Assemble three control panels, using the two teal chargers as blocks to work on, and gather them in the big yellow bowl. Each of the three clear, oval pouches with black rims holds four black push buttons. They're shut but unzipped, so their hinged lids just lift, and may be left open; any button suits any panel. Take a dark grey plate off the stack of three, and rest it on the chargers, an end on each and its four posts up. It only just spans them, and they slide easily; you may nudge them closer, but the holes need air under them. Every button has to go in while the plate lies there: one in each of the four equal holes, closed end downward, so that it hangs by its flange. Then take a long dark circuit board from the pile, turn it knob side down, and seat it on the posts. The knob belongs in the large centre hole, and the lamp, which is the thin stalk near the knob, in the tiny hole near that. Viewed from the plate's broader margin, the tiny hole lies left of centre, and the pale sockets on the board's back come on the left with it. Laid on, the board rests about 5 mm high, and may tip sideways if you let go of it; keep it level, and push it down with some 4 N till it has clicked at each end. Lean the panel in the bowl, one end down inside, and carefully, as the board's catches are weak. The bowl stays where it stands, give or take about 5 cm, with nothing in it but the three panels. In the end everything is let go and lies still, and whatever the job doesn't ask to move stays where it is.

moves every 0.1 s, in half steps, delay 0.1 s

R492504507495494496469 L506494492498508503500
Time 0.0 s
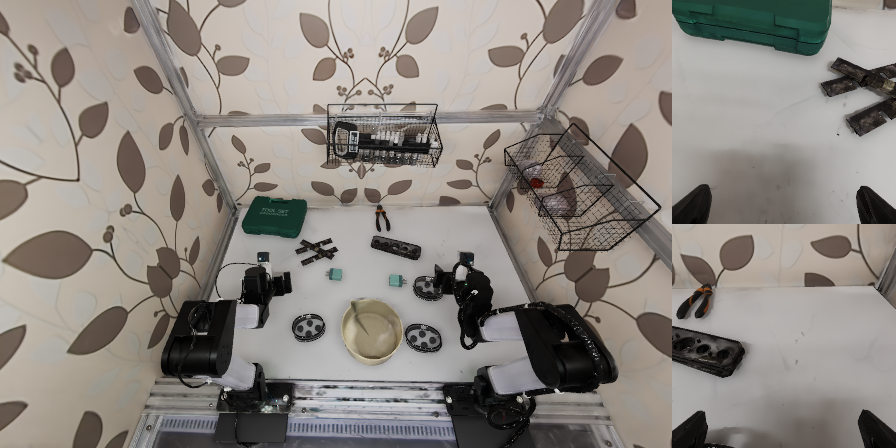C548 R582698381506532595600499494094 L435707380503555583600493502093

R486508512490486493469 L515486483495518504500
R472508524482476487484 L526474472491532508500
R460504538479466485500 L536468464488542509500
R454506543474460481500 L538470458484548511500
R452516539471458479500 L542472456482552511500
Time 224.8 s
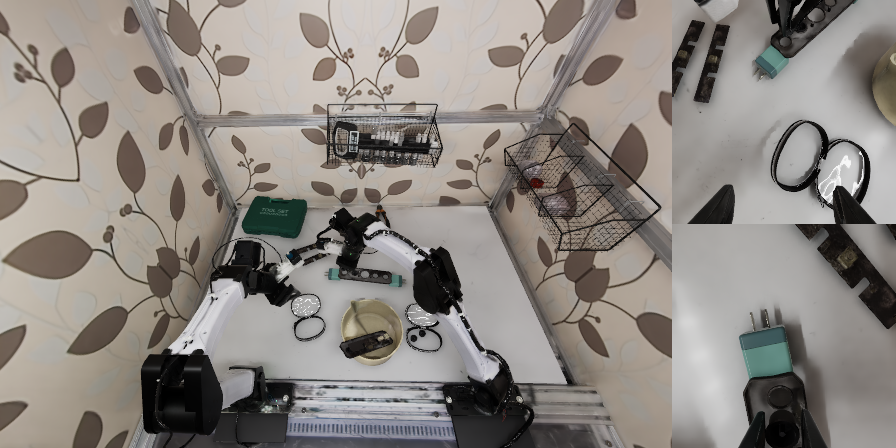C548 R494709386475596511529497596020 L456686357549580535560498420062

R496524499
R498526499
R500524497
R502522497
R501514498
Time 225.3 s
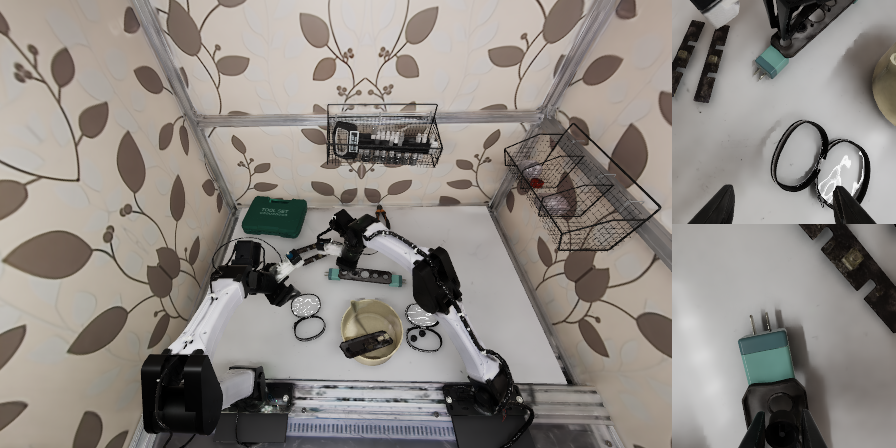C548 R493711386474596510529498596020 L456686357549580535560498420062

hold
hold
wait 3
R500504500
R497508500499500502500
R497510500
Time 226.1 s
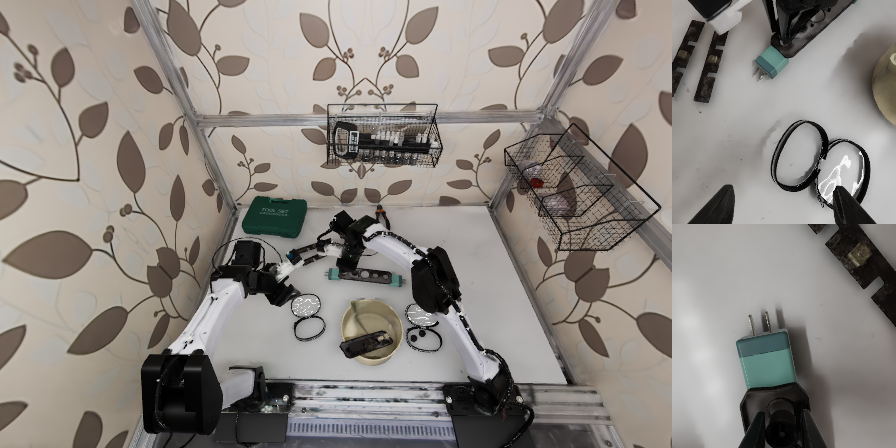C548 R493713386473596509528499596020 L456686357549580535560498420062

R497510500
R498510499
R498510499498500499500
R500506500
hold
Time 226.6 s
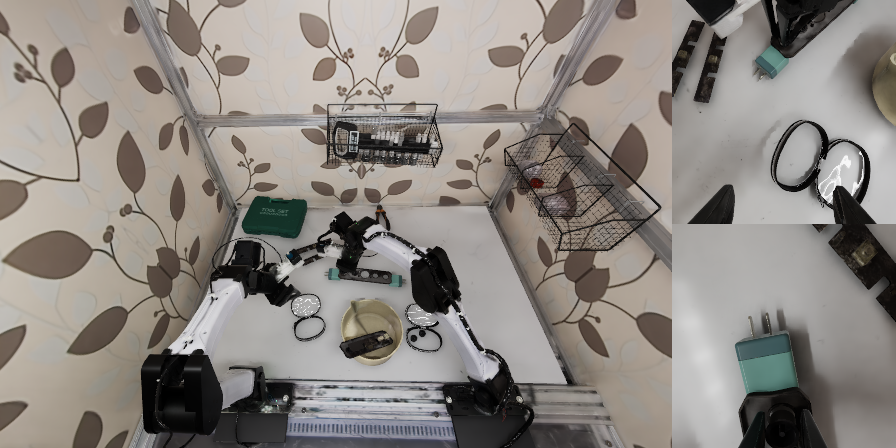C548 R493714386473596509528499596020 L456686357549580535560498420062

hold
R499496502
R499496502
R499496502
R499496502
hold
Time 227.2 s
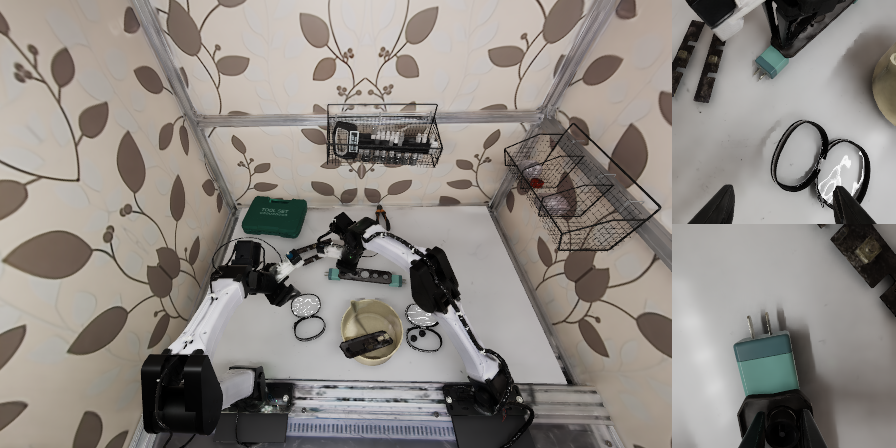C548 R493715386473596508528499596020 L456686357549580535560498420062

hold
hold
hold
hold
R500500500500500500514
R500500500500500500512
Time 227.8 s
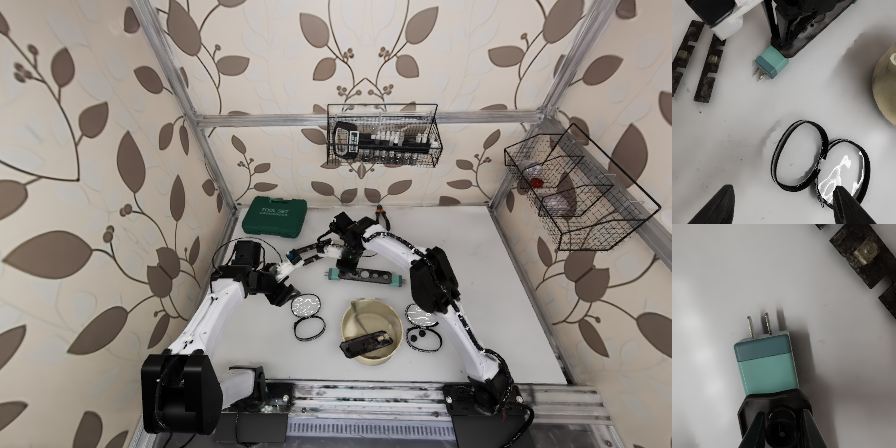C548 R493714386473596508528500596022 L456686357549580535560498420062

R500500500500500500507
hold
hold
hold
R501474498502500501500
R502448497505500504500
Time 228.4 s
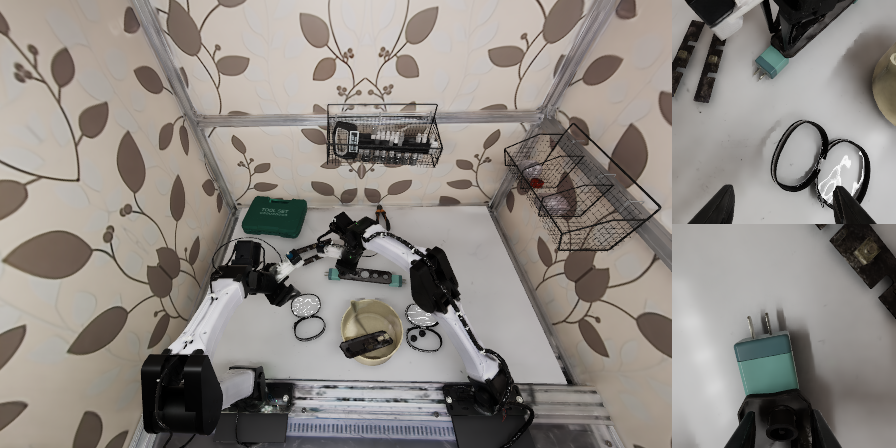C548 R493714386473596508528500596032 L456686357549580535560498420062

R508408493508498506500
R511372488510496510500
R513328485515492513500
R510346490515494513500
R513344485517492515500
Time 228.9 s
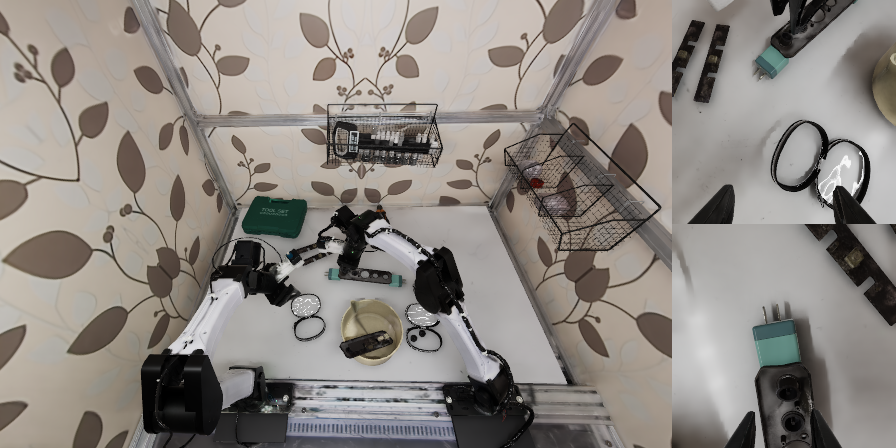C548 R494699385470595511526497596032 L456686357549580535560498420062

R535370459513484512500
R557378436512476511500
R569402424510472510500
R566420427512470514500
R556450434512470511500
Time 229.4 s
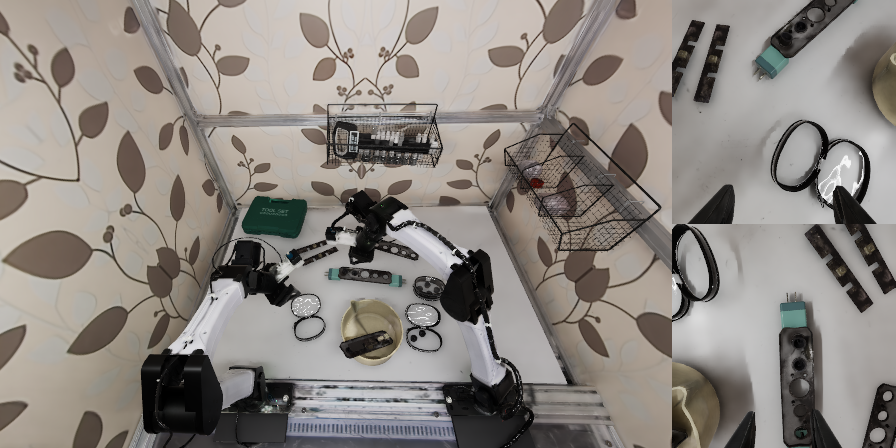C548 R505681375465593511515494599032 L456686357549580535560498420062

R552474436510468510500
R548482438510468510500
R549482437510468510500
R552480436510468510500
R553480435511468513500
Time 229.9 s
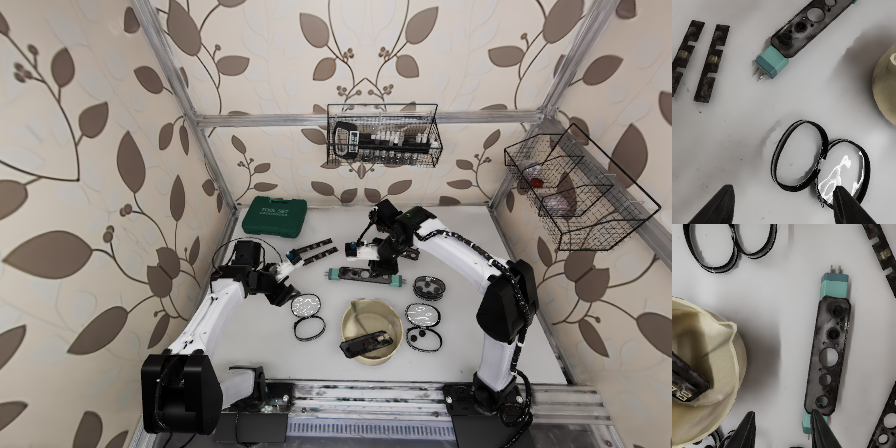C548 R517681362462592504498494600032 L456686357549580535560498420062

R554486433509470512500
R554494430509470512500
R553500432508468509500
R550506432508468509500
R549518437508470509500
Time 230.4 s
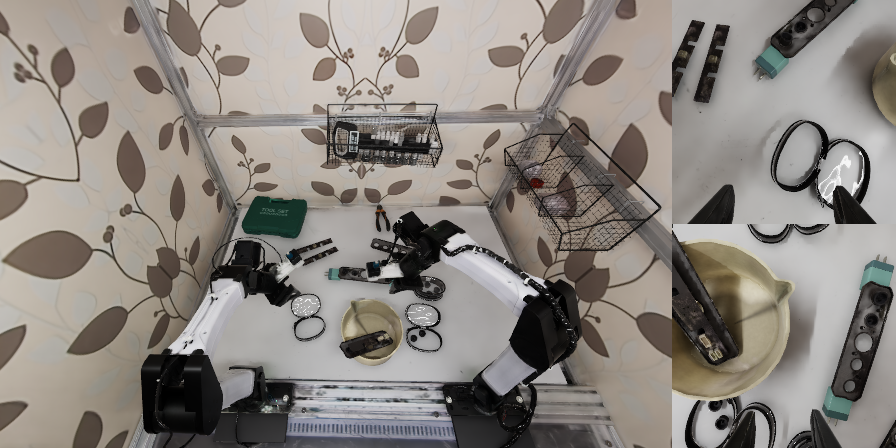C548 R528682350459591500484493598032 L456686357549580535560498420062

R549528437507470508500
R547534440507472508500
R539542447506474509500
R533552452507476510500
R529558457507478510500
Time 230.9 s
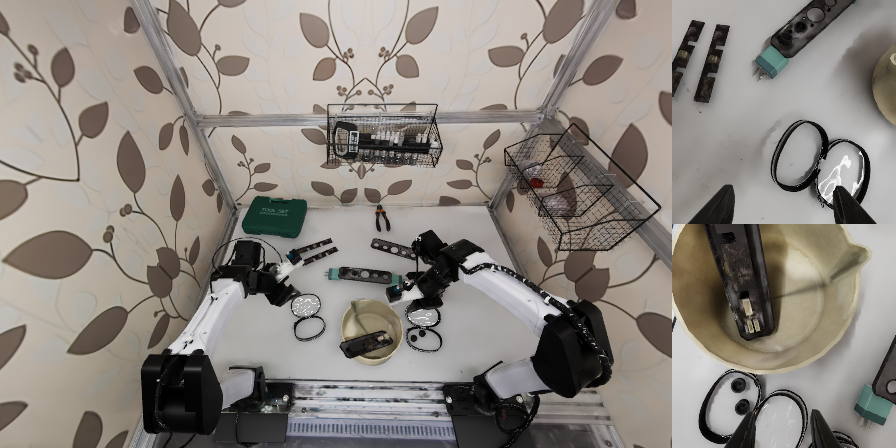C548 R538691339458591494469492595032 L456686357549580535560498420062

R523564465508482509500
R518562476508486509500
R510558483508488509500
R506544489511490508500
R502536491508492509500
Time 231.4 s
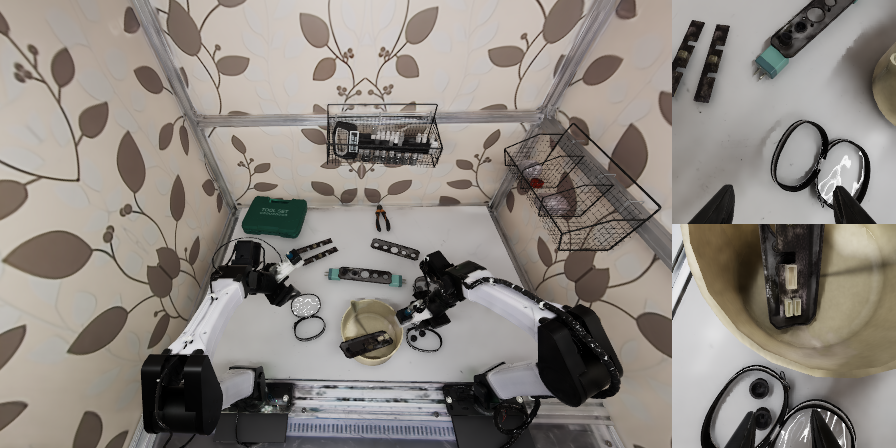C548 R544705333458590490461492592032 L456686357549580535560498420062

R502532491507494508500
R502528491504496505500
R503526490
R501524488
R502522487
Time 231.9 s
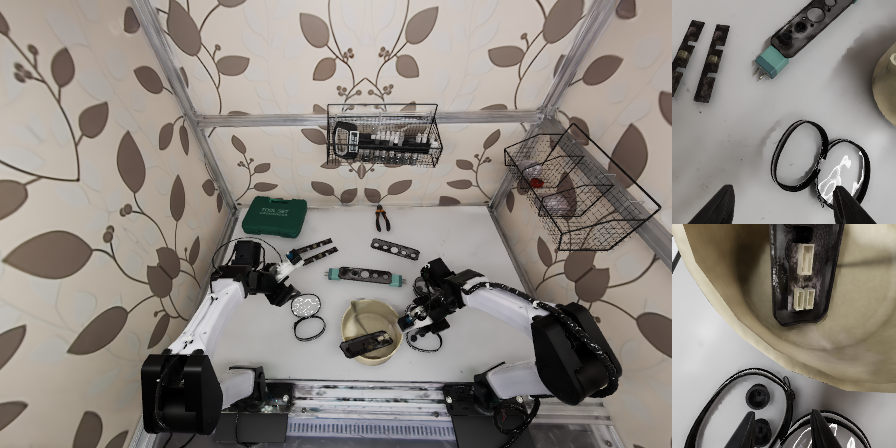C548 R544711332457590492459488590032 L456686357549580535560498420062

R503522485
R503520485
R503520485
R502514487
R502510487
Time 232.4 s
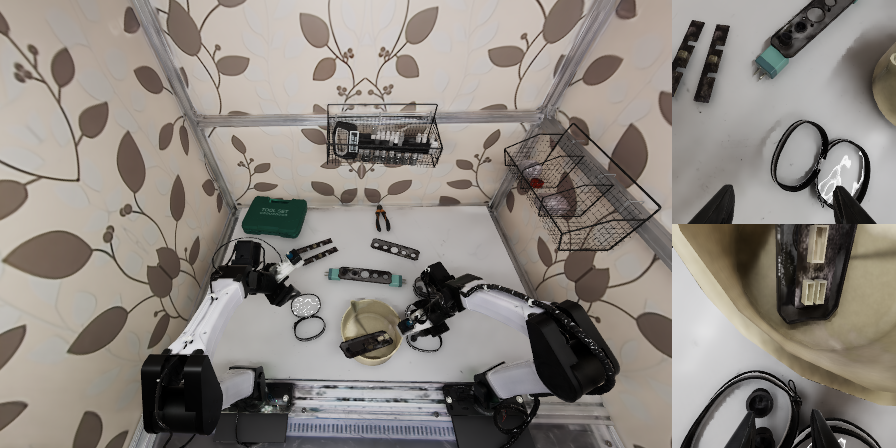C548 R545714332456590492459488590032 L456686357549580535560498420062

R502506487
R501504486
R502504484
R502504484
R502502487
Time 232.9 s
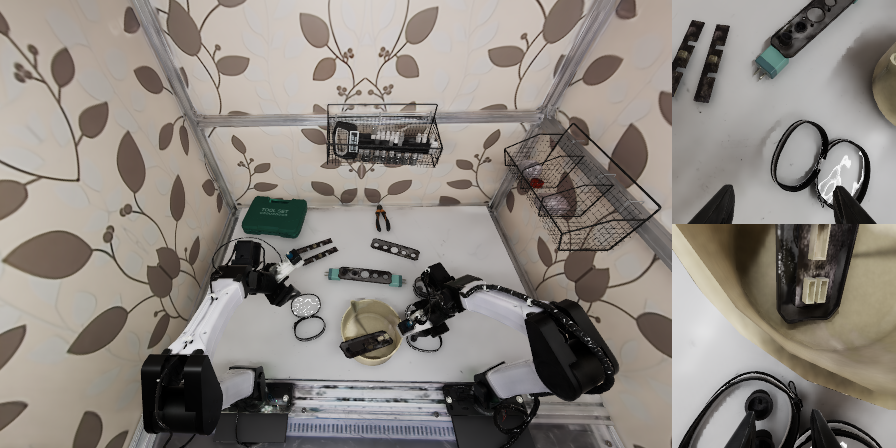C548 R545715332456590492459488590032 L456686357549580535560498420062

R500498493
R500496497
hold
hold
hold
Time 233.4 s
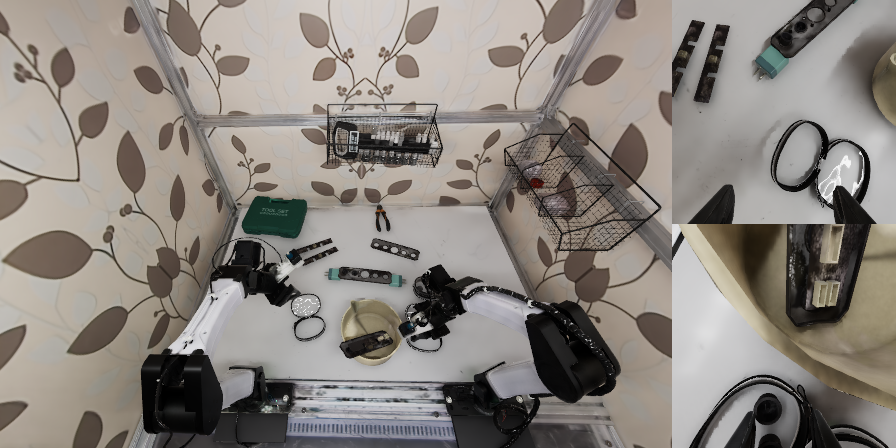C548 R545715330455589491459488590032 L456686357549580535560498420062

hold
hold
L517508510499508504491
L533516522498516509491
L553526539498524513482
L562526553500528517482
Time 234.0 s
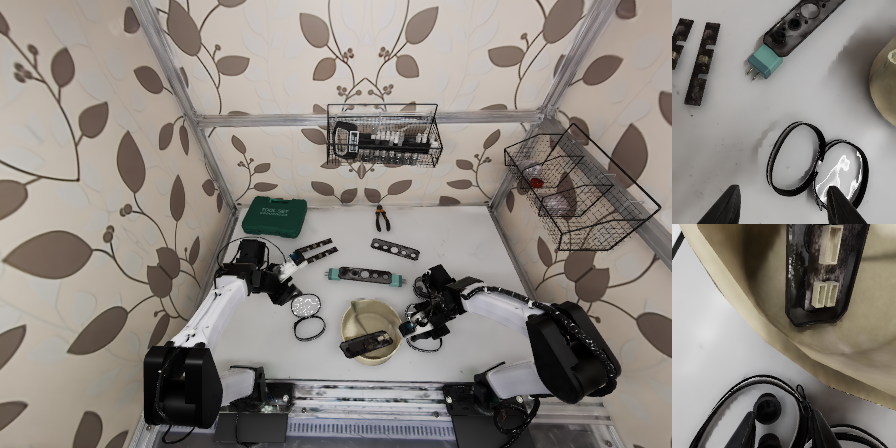C548 R545715330455589492459488590032 L459689358550582530556497417051

L557522554503528517482
L556522556504528518488
L557524554504528518493
L556526552501530518500
L560530549500530520500
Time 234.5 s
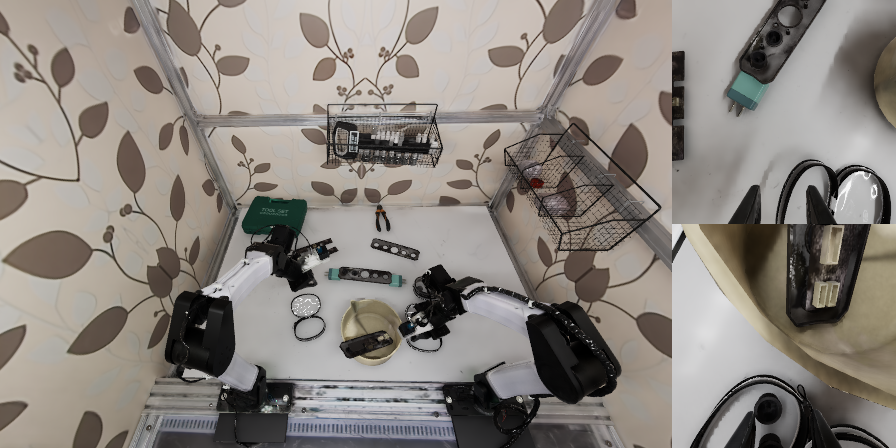C548 R545715330455589491459488590032 L474695368546587517537499407027

L560532547497532520500
L556532539496530519500
L556536536495532521500
L549536531495530521500
L545534526493528520500
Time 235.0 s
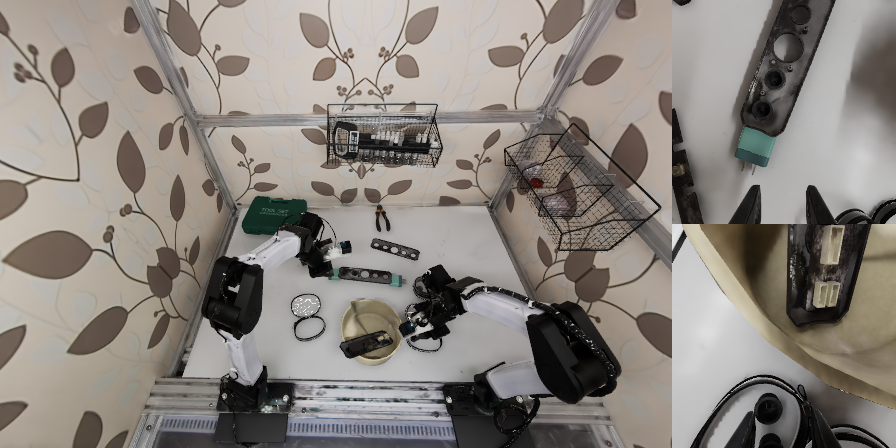C548 R545715330455589491459488590032 L485699378541591509520501402027

L532530514493522517500
L522526507494518515500
L518524503492516514500
L518522506493514512500
L518522503494512511500
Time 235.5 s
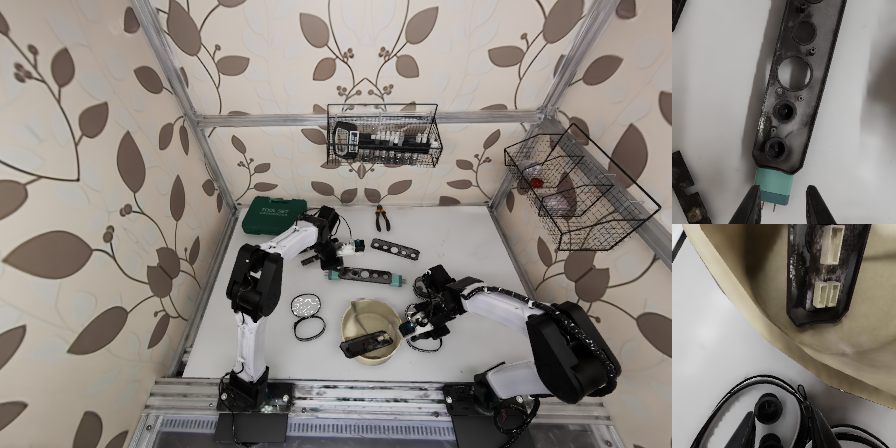C548 R545715330455589491459488590032 L493703385535594503507501400027

L512522497494510511500
L511520496493510510500
L513520499493510510500
L512520501494510508500
L510522497494508508500
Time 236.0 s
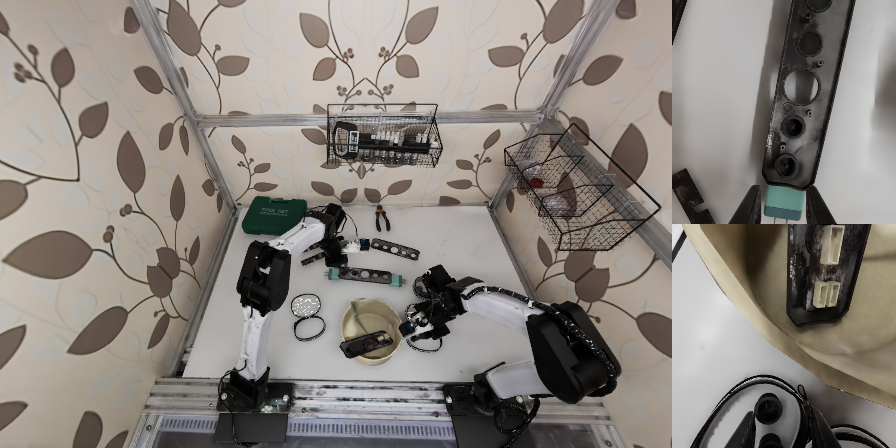C548 R545715330455589491459488590032 L496704387533594501503500400027

L504520491494506508500
L502516491494506508500
L502514491495504506500
L502514491495504506500
L500516490495504506500
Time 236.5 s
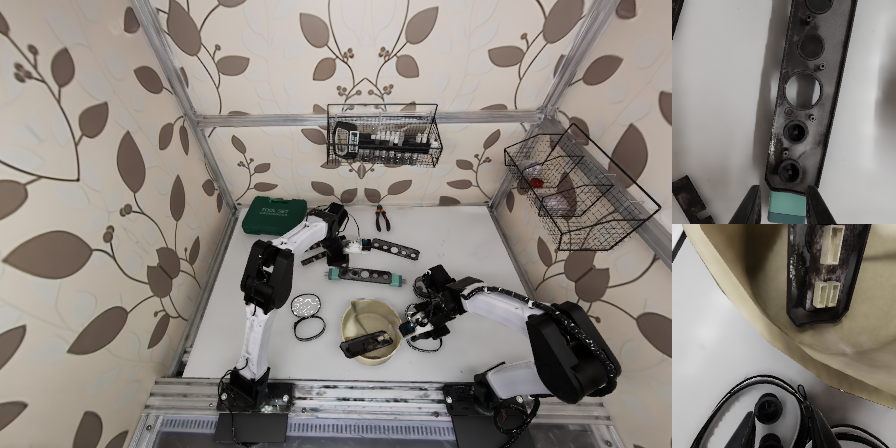C548 R545715330455589491459488590032 L497705387532595500501500400027

L500516490495504506500
L500514493496502505500
L501508496
hold
hold
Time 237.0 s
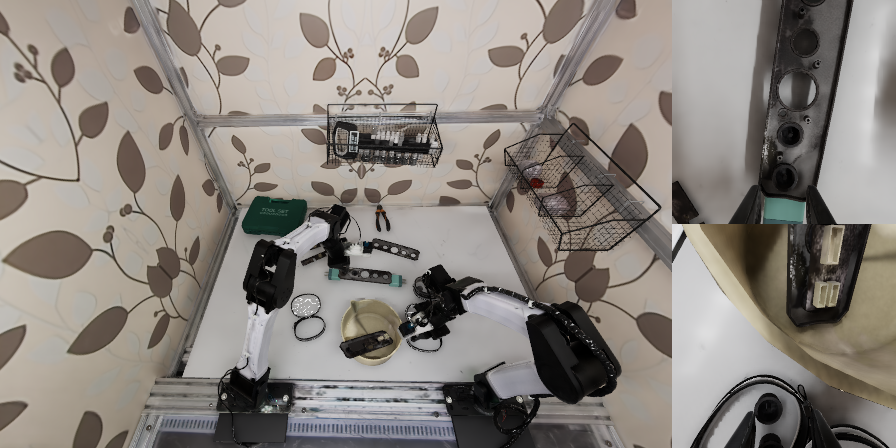C548 R545715330455589491459488590032 L497707386530595498500498400027

hold
L500498500500500500491
L500500500500500500491
L500500500500500500484
L500500500500500500486
L500500500500500500490
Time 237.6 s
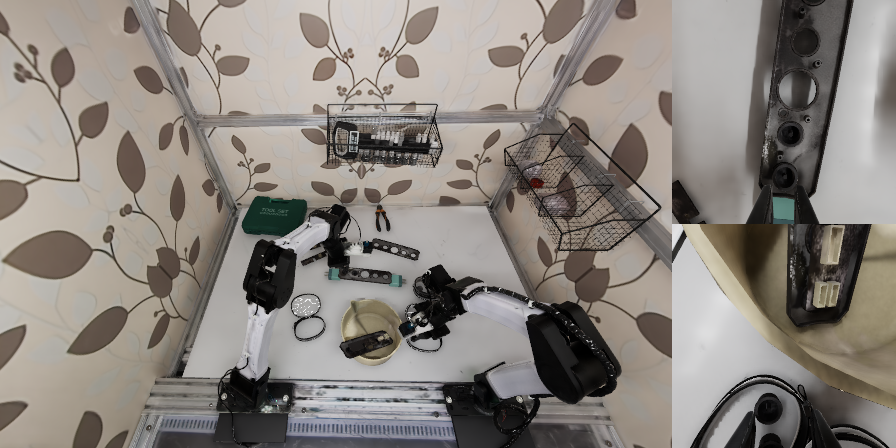C548 R545715330455589491459488590032 L497707386530595498500498400007

hold
hold
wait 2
L497504500501500506500
L492508501499500512500
L487512501500500517500
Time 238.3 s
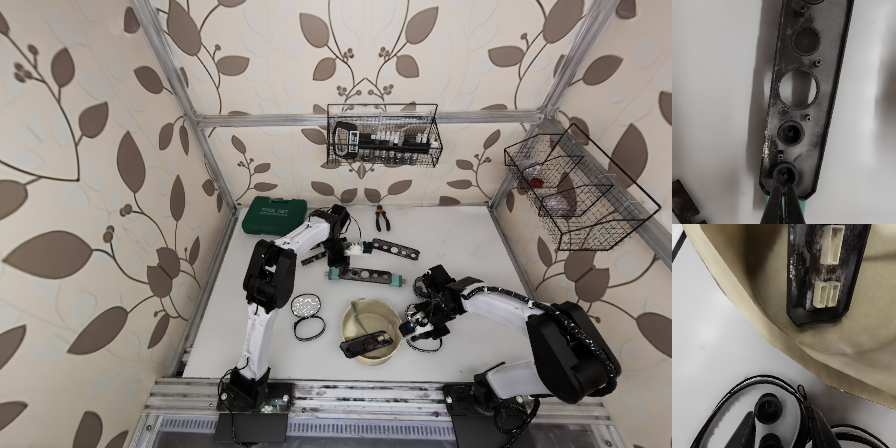C548 R545715330455589491459488590032 L497707386529596499500499400000

L484516501499500522500
L482516497498498523500
L481516499499498524500
L481516499498498526500
L482512497499498519500
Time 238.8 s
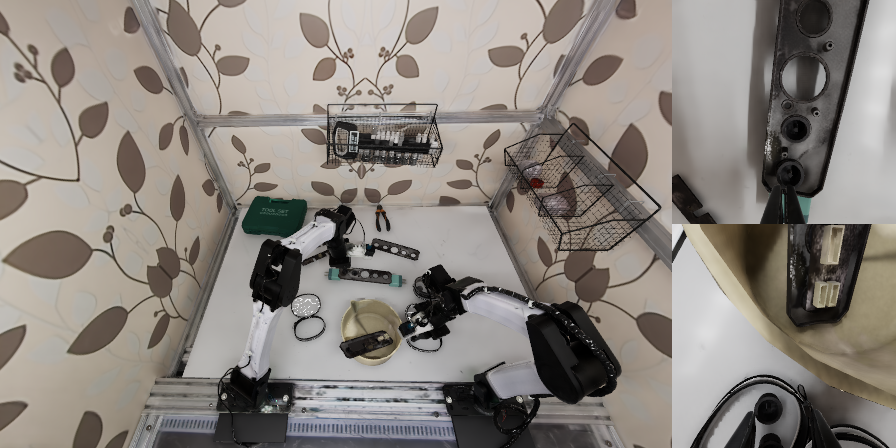C548 R545715330455589491459488590032 L496709387517599499498499400000

L487508498499496512500
L486504495497496508500
L491504496496496505500
L492502497
L494504498
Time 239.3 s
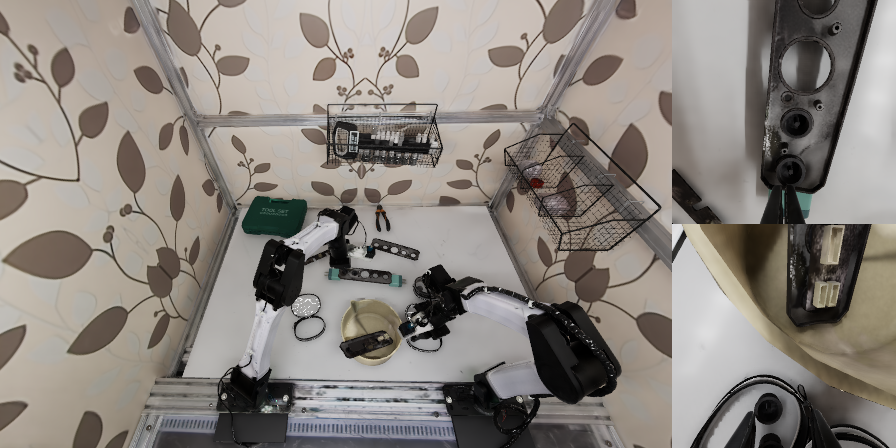C548 R545715330455589491459488590032 L494710387511599499498499400000

L496502499
hold
L494504501
L492508504
L492512504
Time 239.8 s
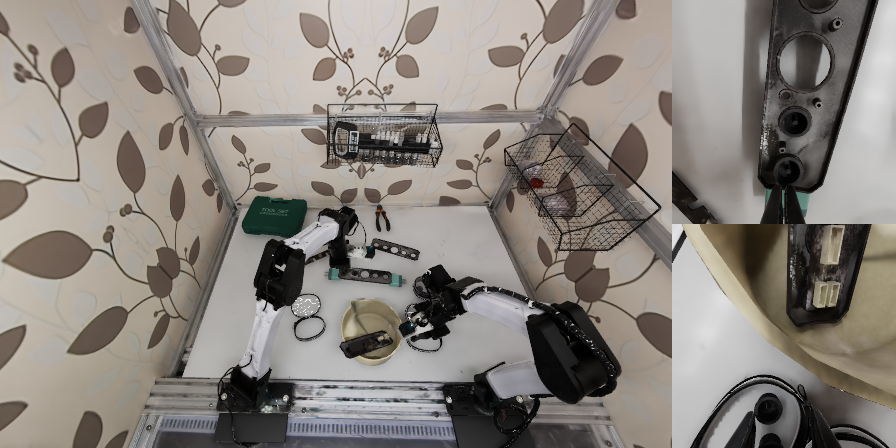C548 R545715330455589491459488590032 L494710387510599498499498400000

L493514502
L493518502
L490520503
L490520500
L490518500
L492514501
L492514501
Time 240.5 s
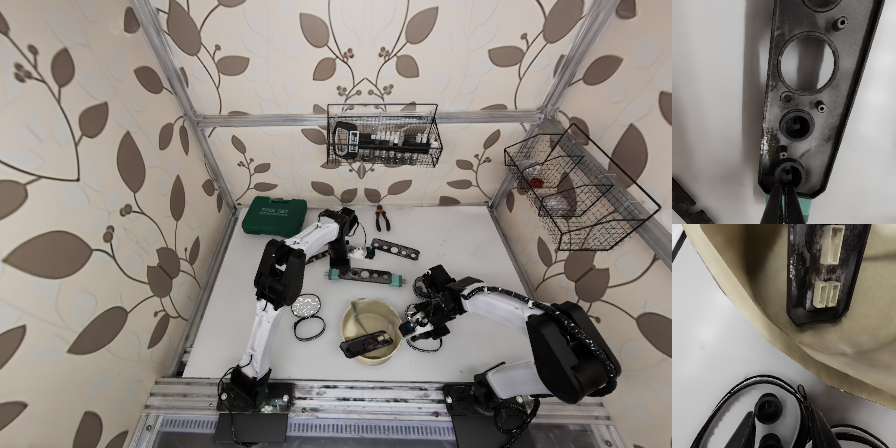C548 R545715330455589491459488590032 L494711387510599498499498400000

L490512500
L490512500
L490512500
L491510498
hold
L504496501
L504496501
